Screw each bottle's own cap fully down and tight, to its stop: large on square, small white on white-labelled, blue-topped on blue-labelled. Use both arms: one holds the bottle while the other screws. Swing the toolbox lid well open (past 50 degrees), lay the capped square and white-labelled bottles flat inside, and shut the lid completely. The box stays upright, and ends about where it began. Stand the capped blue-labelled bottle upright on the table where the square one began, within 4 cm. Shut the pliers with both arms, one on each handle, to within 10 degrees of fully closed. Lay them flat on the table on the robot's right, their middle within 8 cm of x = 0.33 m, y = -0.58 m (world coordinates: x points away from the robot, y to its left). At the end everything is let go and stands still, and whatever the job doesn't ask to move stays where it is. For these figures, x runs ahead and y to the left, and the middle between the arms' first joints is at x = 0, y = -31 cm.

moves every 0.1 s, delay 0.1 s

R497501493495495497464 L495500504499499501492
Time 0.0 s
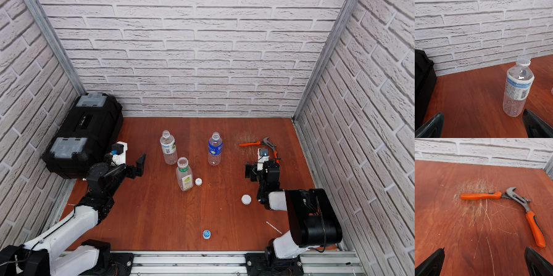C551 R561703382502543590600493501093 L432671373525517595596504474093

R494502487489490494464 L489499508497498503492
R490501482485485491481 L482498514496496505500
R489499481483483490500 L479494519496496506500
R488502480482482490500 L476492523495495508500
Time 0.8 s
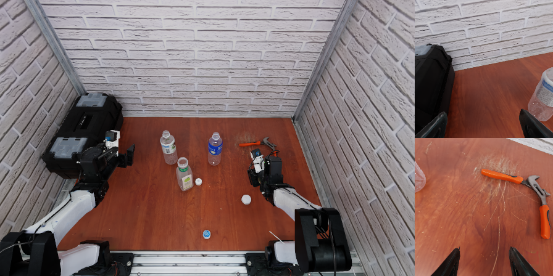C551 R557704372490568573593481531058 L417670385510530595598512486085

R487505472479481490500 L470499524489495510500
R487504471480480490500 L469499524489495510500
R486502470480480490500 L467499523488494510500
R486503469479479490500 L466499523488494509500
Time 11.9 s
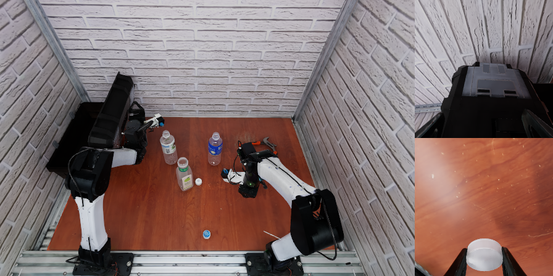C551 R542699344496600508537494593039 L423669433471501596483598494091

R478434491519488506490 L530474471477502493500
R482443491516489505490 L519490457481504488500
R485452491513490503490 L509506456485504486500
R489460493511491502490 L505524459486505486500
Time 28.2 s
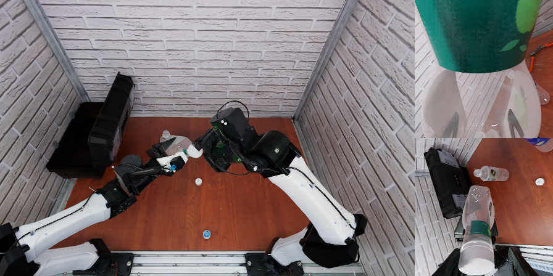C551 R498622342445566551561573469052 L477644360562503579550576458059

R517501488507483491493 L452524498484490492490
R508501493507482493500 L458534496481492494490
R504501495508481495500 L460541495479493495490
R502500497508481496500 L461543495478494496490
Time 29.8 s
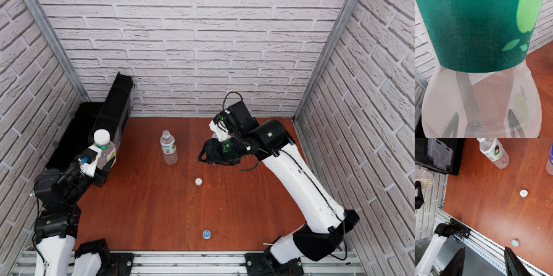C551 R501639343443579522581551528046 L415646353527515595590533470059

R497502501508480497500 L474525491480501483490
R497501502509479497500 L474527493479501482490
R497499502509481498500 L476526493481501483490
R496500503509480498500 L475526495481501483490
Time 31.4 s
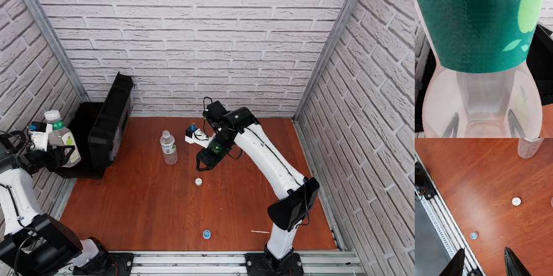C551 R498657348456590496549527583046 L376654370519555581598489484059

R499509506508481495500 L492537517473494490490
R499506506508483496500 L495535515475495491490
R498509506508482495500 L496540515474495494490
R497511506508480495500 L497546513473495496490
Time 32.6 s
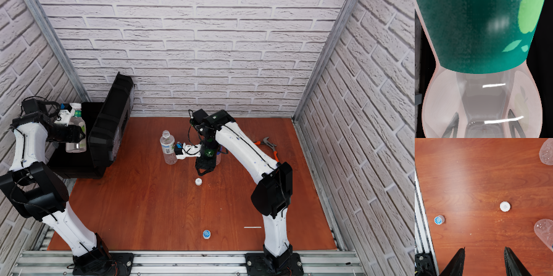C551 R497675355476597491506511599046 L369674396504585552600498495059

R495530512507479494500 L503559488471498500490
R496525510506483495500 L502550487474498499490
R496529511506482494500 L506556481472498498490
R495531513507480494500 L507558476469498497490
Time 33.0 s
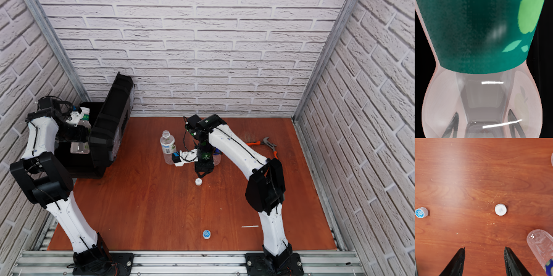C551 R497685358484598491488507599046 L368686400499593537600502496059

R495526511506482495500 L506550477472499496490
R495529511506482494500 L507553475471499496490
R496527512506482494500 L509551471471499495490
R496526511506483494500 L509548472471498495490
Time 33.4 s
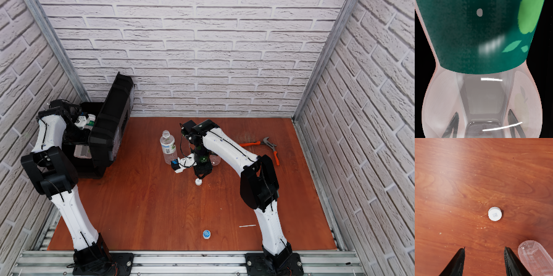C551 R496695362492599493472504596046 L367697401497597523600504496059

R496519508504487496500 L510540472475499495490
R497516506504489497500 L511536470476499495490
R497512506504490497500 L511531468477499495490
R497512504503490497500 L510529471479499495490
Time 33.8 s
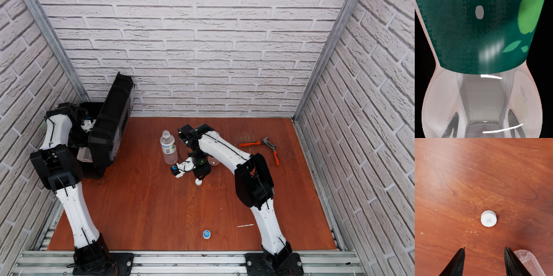C551 R495701364496600496462502592046 L367703402497599513600503496059

R497512503502491497500 L510530471479499495490
R497511503502492497500 L511529469479499495490
R498509502502493497500 L511528470480499495490
R498509501502494497500 L511527470480499495490
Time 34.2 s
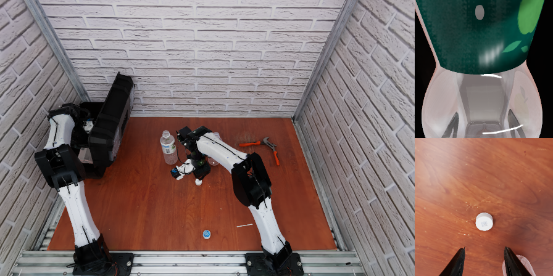C551 R495705366498600498455501589046 L367706402497600509600504497059

R498509501501494497500 L510526471481499494490
R499508500501494497500 L510525471481499494490
R499505499501496498500 L511523470482499494490
R499501499501497499500 L511521470482499495490
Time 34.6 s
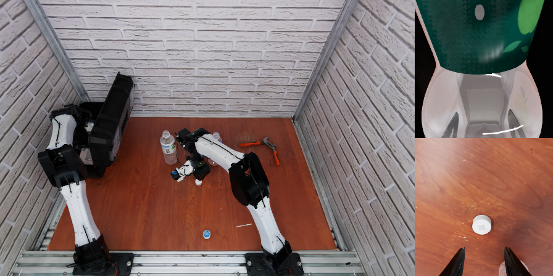C551 R495707367500600498452502588046 L367708402497600506600503497059

R498499498 L511519470483500495490
R498498497 L511519471484500495490
R499498497 L511519471484500494490
R499498497 L510519471484500494490
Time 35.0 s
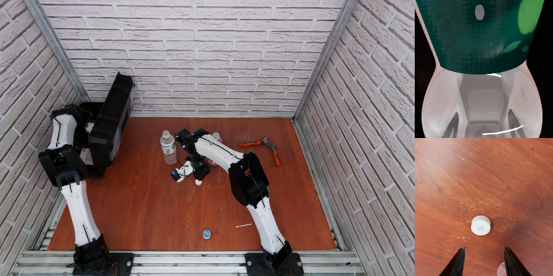C551 R495708367500600499451501587046 L367709402497600505600504497059

R500499498 L510518472485500495490
R501499499 L508512477488500496490
R501499499 L506504482491500497490
R501498499 L506503484493499497490
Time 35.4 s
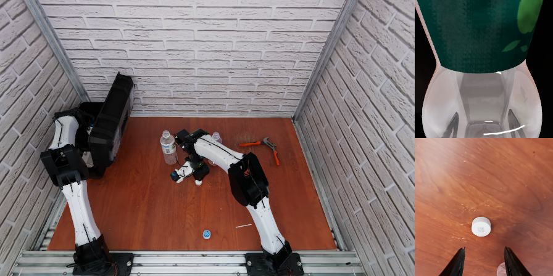C551 R494708367501600499450501587046 L368713397500600496600500497059

R501498499 L504502490495499498490
R501498499 L502500495
L501500497
R501498499
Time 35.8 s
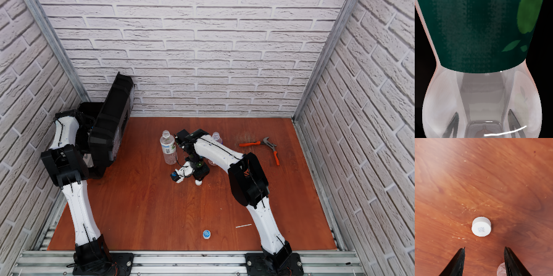C551 R494708367501600499450501587046 L369713394501600491600498497059

R500498500
R500498500
R500498500
R500498500
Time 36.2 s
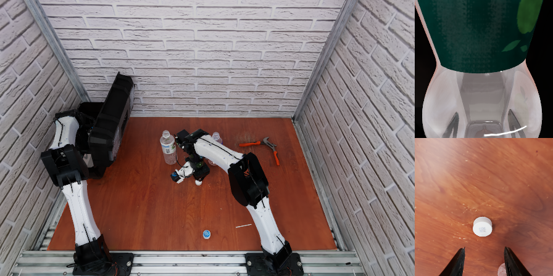C551 R495708366501600499450502587046 L369713394501600491600498498059

R500498501
R500498501
R500498500 L499500502
R499498500 L499500502
R500498501 L499500502
R499498501 L499500502
R499498500
R499498501
R499498501
R500509500 L500499501500501500514
R500520499500501502500 L500499501500500500511
R500528499 L500499501501500500508
R498529501
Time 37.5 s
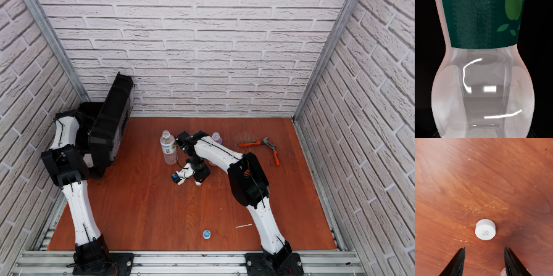C551 R496713364503600497450504587046 L369714395501600491600499498070

R495521506502501504500 L495488491505501500500
R494516506502501504500 L489476483509501500500
R495514506502501503500 L484461478515501500500
R496512504 L482454493518501502500
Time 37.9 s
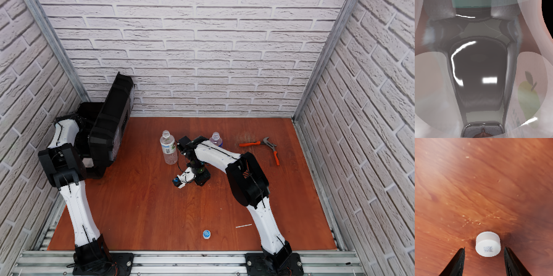C551 R496717365501600499450502587046 L369714387504599489600496498069

R497510503 L487450496521503503500
R498508502 L496456493521505502500
R499508501 L502458482519506500500
R499508500 L500464491517505501500
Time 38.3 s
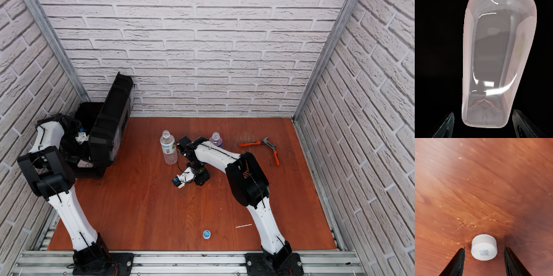C551 R495717366500600500450500587046 L366704383502600503600498497069

R499508500 L499460493519505502500
R499507500 L504461491519506502500
R499506500 L509458482519508501500
R500506499 L505462489516506501500
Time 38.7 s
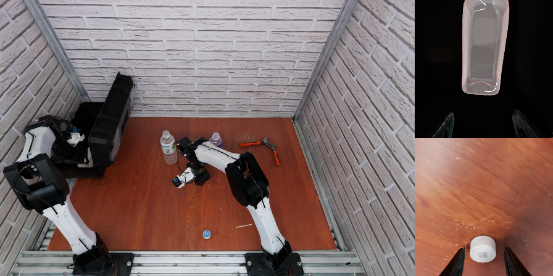C551 R495718366500600501450499587046 L368694375503599517600498493069

R501507499 L507461489518506502500
R501508499 L511465486519505502500
R501508499 L516465477520506501500
R501508499498501499470 L519461477524503502523
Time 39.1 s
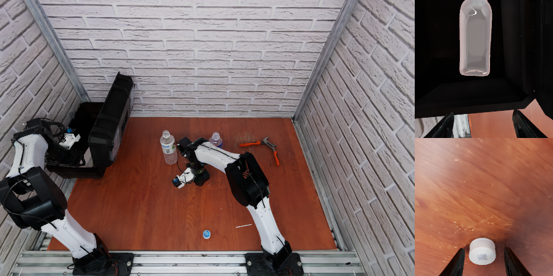C551 R495719366499600500450499587046 L370687369503596528599500490069

R501507499498501499470 L522462479526502502523
R501505499498501499484 L523470482524501502512
R501505499498501499489 L525476484524499501500
R501505499498501499489 L527480485524496501500
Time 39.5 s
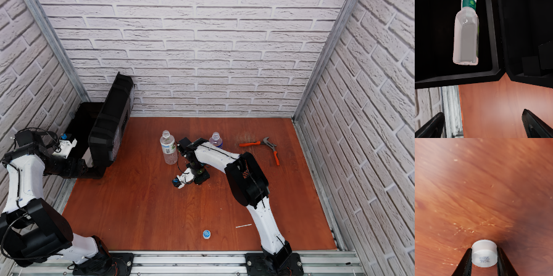C551 R495719366499600500450499587028 L378678358502588547599503490091

R501505499498501499489 L524484487522495500500
R500498499 L527484489523494500500
R500490499 L529487491524492500500
R500487498 L529491492521493499500
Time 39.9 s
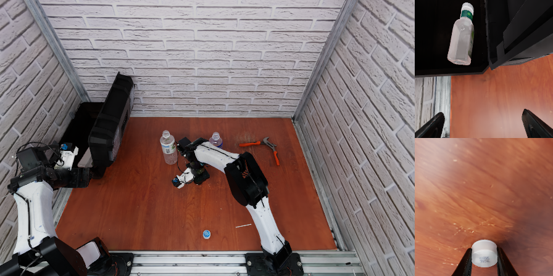C551 R494719366500600499451501587028 L386677351499580560600504496091

R500474499 L531491497522494499500
R500462500 L531492501523495499500
R500454501 L533497502522495498500
R502464499 L532496508522497498500
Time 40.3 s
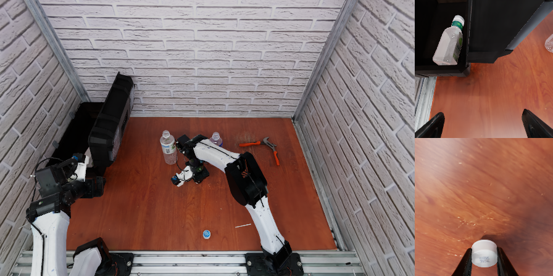C551 R494713366500600498451502587028 L401680346500568573600502498091

R504475497 L530495516522499498500
R504482497 L531496521522501497500
R502482499 L518492518518498498500
R501483501503499502490 L516487524519500498500
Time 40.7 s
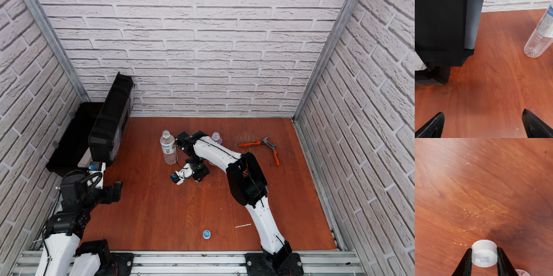C551 R495711365502600496451505587028 L415685348508559580600500491091

R500483502504499502490 L518486530520503497500
R499483502504499503490 L526493533519507497500
R499484502503500502490 L531495534519510497500
R500488502503500502490 L531489537521512497500
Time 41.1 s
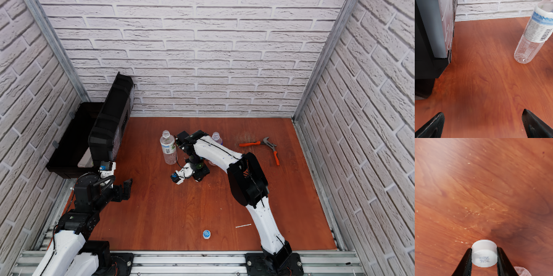C551 R495709365501600497451503587028 L421688353513554583599498486091

R500495501 L530484538522512496500
L533481539523514496500
R501502500 L537479538524516495500
R501503500 L538478536525516495500
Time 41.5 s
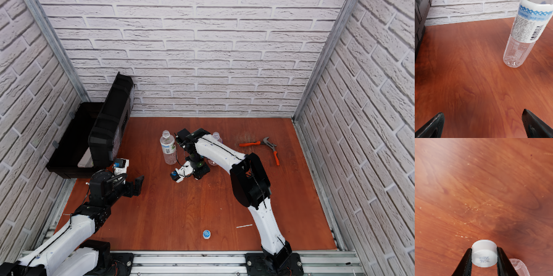C551 R494706366499600499451501587028 L430697363525549583596496473091

R501503500 L539476535526516495500
R501503500 L540475534527515495500
R500502500 L538474533526514495500
L530468527525510495500
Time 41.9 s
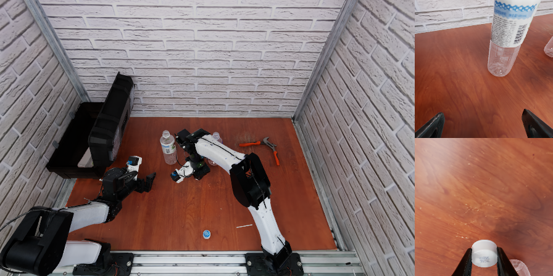C551 R495707365499600499451501587028 L440702370537543582592496461091

L526462526525506494500
L524462523524503494500
L522469520521501494500
L517473517518499494500
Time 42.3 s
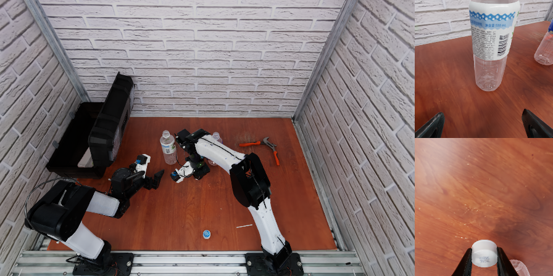C551 R494707366499600499451501587028 L449703376545532583588498453091

L512472515517498494500
L509472514515498494500
L508474513514498495500
L507476511513498495500
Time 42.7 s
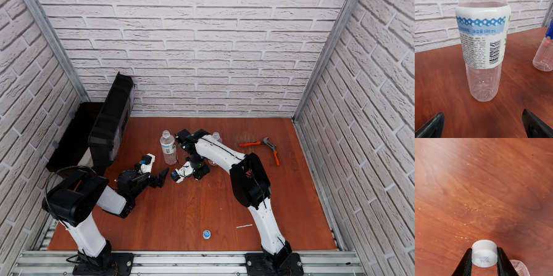C551 R494707366499600499451501587028 L452703378545527585589499454091

L508479510512498495500
L508480509511498495500
L506479508510498496500
L503477507510498496500
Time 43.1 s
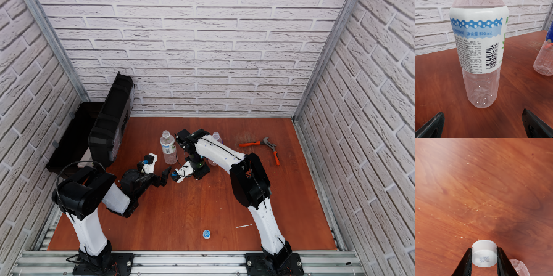C551 R494707366499600499451501587028 L454704380544523586589499454091

L501477505509499496500
L500479504508499496500
L501481504508499497500
L501481504508499497500
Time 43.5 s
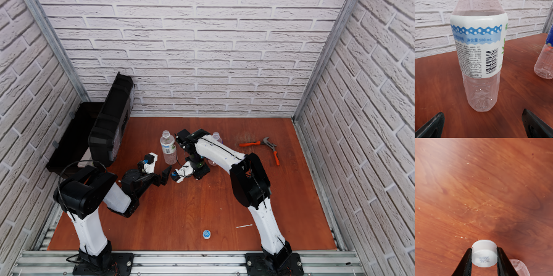C551 R494707366499600499451501587028 L454702381544521587589499455091

L501483503507500497500
L501488502505500498500
L501493501
L501497500
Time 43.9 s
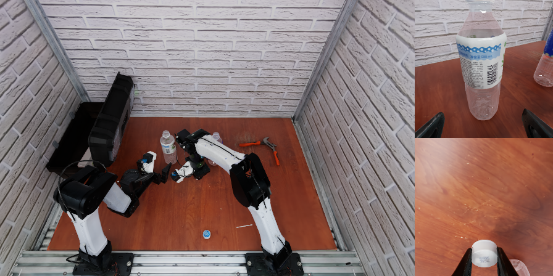C551 R494707366499600499451501587028 L455698381544515589590500456091

hold
hold
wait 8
R501489497502500501490 L505503511
R502478494505501503490 L510505523501500500500
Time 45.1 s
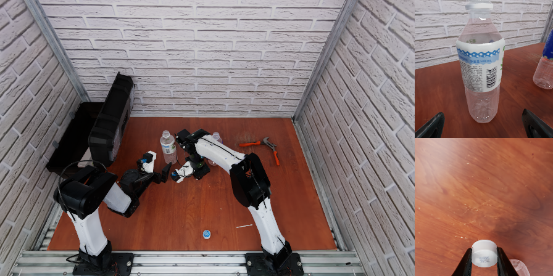C551 R495707365500600499451501587028 L455698382544514589590500456091

R503465490508502506490 L513506528
R501454490511503508490 L511508524501500499500
R497451490513503509490 L509506519
R494467493509502507490 L505504512
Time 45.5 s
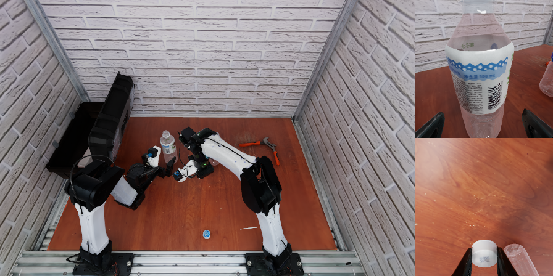C551 R497694362494599508453490588028 L459700391544512589589500455091

R495472492508503506490 L505501511
R497472492508504506490 L505502511
R498465489510504507490 L506505514500500500500
R496469493509503507490 L504506510
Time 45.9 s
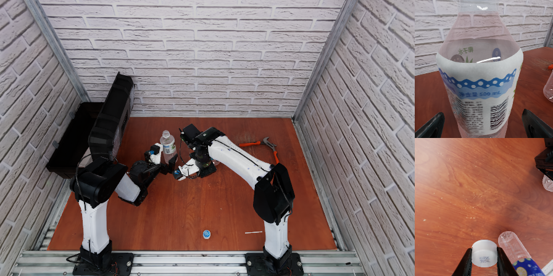C551 R498686359490598514455482588028 L461699394544510589589500455091

R496466494510503507490 L503507508
R497467493509504507490 L503506506
R498463489510504507490 L504505508500500500500
R498471492508503506490 L503506506
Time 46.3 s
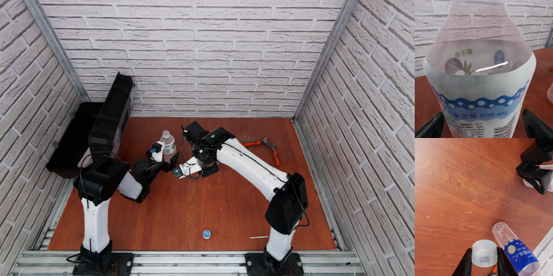C551 R498673355483595525459469586028 L462699397544509589589500455091

R499468491508503507490 L502506505
R499468492507503507490 L501503504
R499463489508503508490 L502501504
R497469492507503507490 L501501503
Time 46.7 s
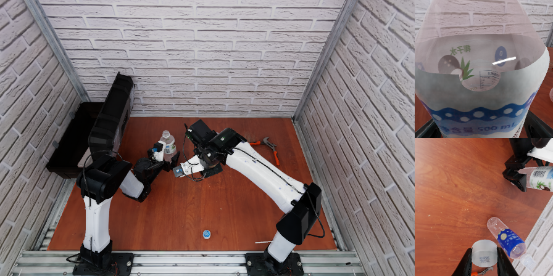C551 R499664351477592532462461584028 L463700398544509589589500455091

R497463493508503509490 L501503502
R497458494508503511490 L500503501
R497451492509503513490 L500503501
R497459494508503511490 L500503501
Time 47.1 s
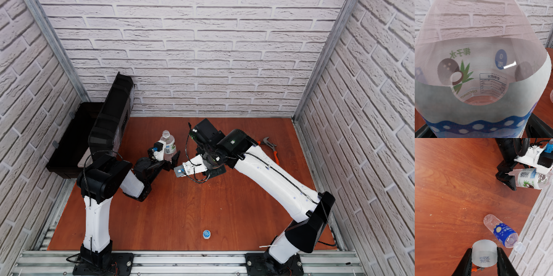C551 R500654348472588538467453582028 L463700399544509589589500455091

R497459493507502512490 L500503501499500500460
R498459492506502513490 L500503501499500500460
R498454491507502515490 L500502500499500500475
R496461493506501513490 L500502500499500500488
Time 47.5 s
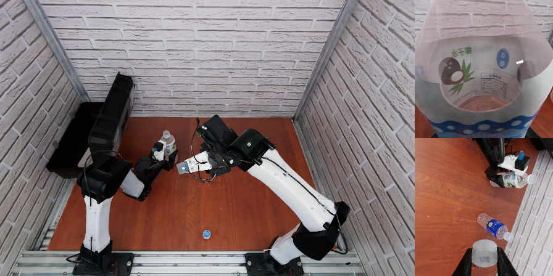C551 R502645345465583543472447580028 L463700399544509589590500455060

R496458492505501515490 L499495499499500501488
R496457491504500516490 L499488498500500501488
R495452489504500518490 L499481497
R495461491504499516490 L499482497
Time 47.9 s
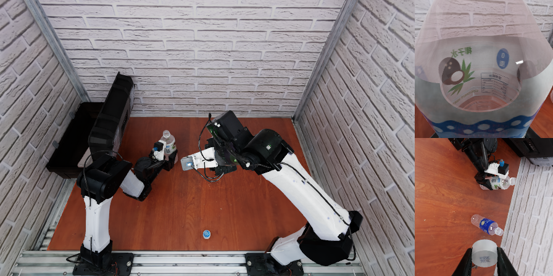C551 R504632342456576549480439577028 L463700399544511589590500455060

R495462491503499515490 L500471491505502506490
R495464491503499515490 L502464486510504512490
R492471495502499513490 L504460480513506517490
R492479497501499510490 L507458478516508520490
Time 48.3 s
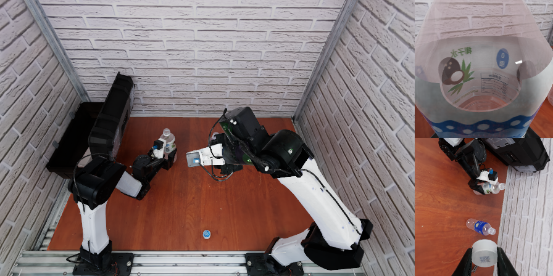C551 R505623339449569551486435574028 L463693397545510589588508454060

R491486500501499507490 L510461474516509521490
R490488501501499506490 L513463471515509522490
R490490502501499506490 L511471476511507517490
R490490502501499506490 L512470476511507516490
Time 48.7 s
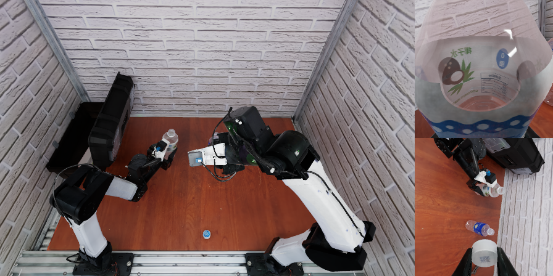C551 R505622338448568551487435575028 L466683391550507587582528451060

R490491503501499505490 L511471474510506516490
R491492503501500504490 L510473473509506515490
R493495503 L511467472510506515490
R495499502 L510468472510505516490
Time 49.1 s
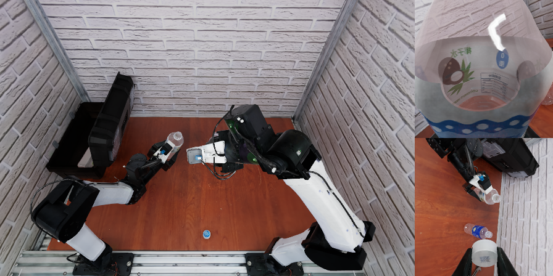C551 R503620339444565551490434574028 L471672383555505583573545449060

R498501501 L511470472510504516490
L511469472510504516490
L510468474510504516490
L508467478510503515490
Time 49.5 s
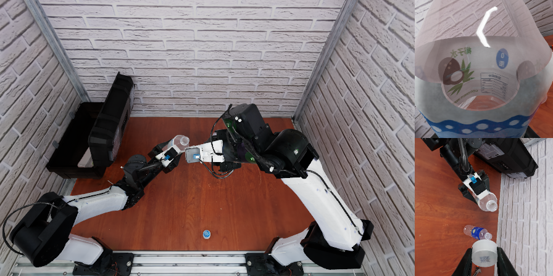C551 R503620339444565551490434574028 L476664374560507580562559448060

L504472485509502511490
L503476487508501509490
L502480488506501509490
L504477487507501508490
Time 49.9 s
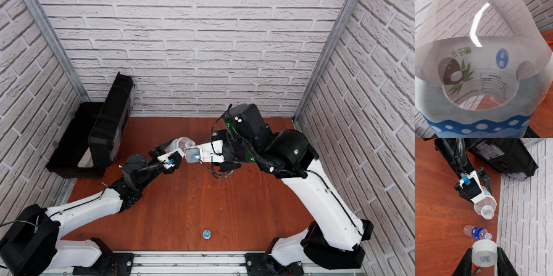C551 R503620339444565551490434574028 L478660370562508578555567450060

L502472488508501505490
L501474490507501504490
L499478492506501503490
L500478492506501503490
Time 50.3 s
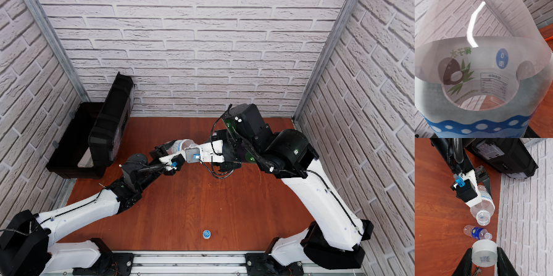C551 R503620339444565551490434574028 L480656367563510577549572451060

L500478492506501502490
L500476491507501502490
L499476493507500501490
L498477494506500500490
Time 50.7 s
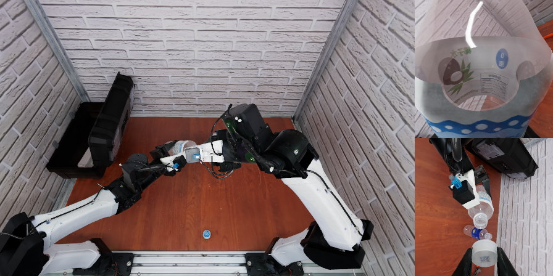C551 R503620339444565551490434574028 L481655365563511577545575452060

L497479496505500499490
L497481497505500498490
L497481497505500498490
L497481497505500497490
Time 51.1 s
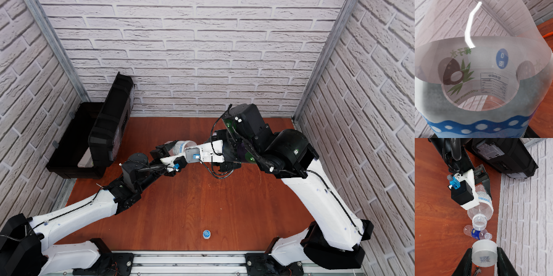C551 R503620339444565551490434574028 L481655365563512577544576452060

L497480497505500497490
L497482497505500497490
L498487499504500498490
L499493500
